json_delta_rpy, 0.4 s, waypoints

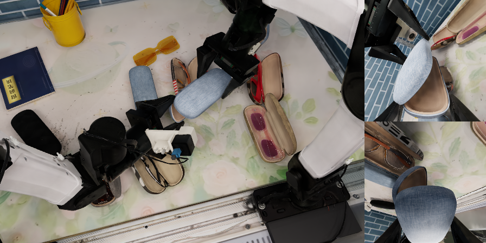R 243 -175 157, -11 42 -90, -84 -53 -14, 61. L 209 -78 131, 55 -82 -16, -48 -15 -86, 58. Camera -143 -11 694, 50 -12 -86, -25 -97 -1

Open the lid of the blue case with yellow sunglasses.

{"right": {"position": {"x": -8.6, "y": -3.8, "z": -1.4}, "rotation": {"roll": -2.3, "pitch": 3.1, "yaw": -1.5}, "grip": 0.51}, "left": {"position": {"x": -2.1, "y": -0.8, "z": 0.7}, "rotation": {"roll": 1.7, "pitch": -3.0, "yaw": -1.6}, "grip": 0.51}}
